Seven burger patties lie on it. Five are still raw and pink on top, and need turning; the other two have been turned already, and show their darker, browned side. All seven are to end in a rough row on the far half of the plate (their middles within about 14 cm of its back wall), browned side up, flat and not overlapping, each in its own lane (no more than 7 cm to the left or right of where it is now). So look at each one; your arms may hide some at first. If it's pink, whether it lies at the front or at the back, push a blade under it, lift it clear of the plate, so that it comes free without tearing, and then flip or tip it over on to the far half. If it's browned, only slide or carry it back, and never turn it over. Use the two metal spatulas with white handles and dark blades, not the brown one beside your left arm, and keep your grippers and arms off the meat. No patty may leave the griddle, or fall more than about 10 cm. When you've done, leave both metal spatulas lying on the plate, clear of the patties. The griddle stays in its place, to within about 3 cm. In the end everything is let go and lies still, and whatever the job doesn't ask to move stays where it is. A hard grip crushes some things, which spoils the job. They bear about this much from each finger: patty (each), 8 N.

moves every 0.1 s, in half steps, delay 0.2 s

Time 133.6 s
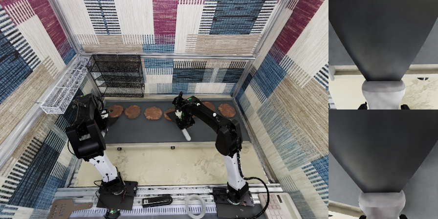C550 R529686367500600503593499536030 L408678355502599485600499502031

R502508500 L499500496
R500508500
R500508500
R500508500
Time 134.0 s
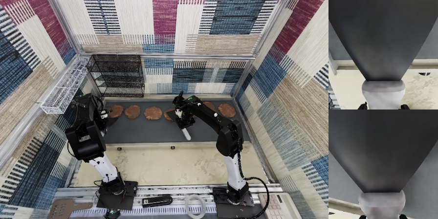C550 R529686367499600504593499536030 L408677353500599484600500501031

R500508500
R500508500
R500506500
R500506500
R500506500
R500506500
R500506500
R500506500
R500504500
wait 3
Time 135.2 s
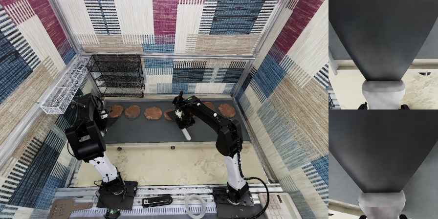C550 R529686367500600504593499536030 L408677353500599484600500501031

L528504515514496501490
L553506530526492501490
L555502533528490501490
L565494553540486501490
L565494565546480503490
L555496555540482501490
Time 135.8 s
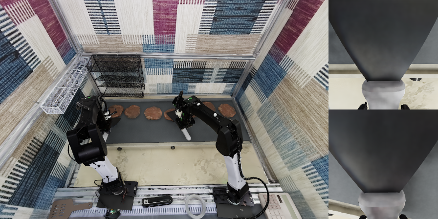C550 R529686367500600504593499536030 L414678354499600490600501502031

L562492560542482502490
L565490565544482502490
L558490560540484501490
L564488561542486502490
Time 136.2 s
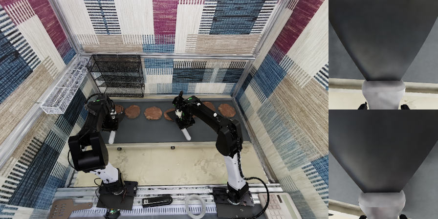C550 R529686367500600504593499536030 L424679359498600506600502508031

L567486564544486502490
L574486563546486503490
L581480566548490503490
L578478570549490501490
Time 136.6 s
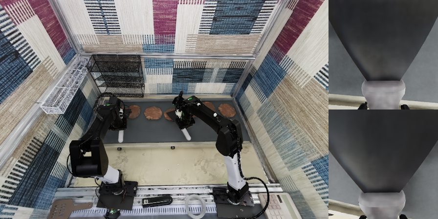C550 R529686367500600504593499536030 L435680363497598520599501511031

L578476572551490501490
L555474563543490500490
R510500502500490500490 L558474562543490500490
R520500504500480502490 L565472563543492500490
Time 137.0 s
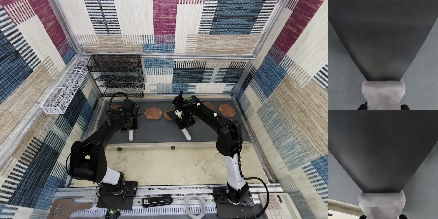C550 R529686367500600504593499536030 L449681368496594534600501509031

R527500507500470502490 L580476564545494500490
R523494508502474502490 L567478555537496497490
R526484513505472505490 L563490546529502497490
R528480511505468505490 L566502537521508498490
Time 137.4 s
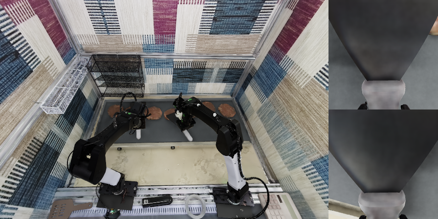C550 R532689366502600501590498544030 L460680371495589546600501508031

R533476510505462507490 L582510530516516499490
R545468510507458507490 L573512544519514495490
R551464512507456507490 L547508564522504494490
R559462511507452507490 L518524566519498495490
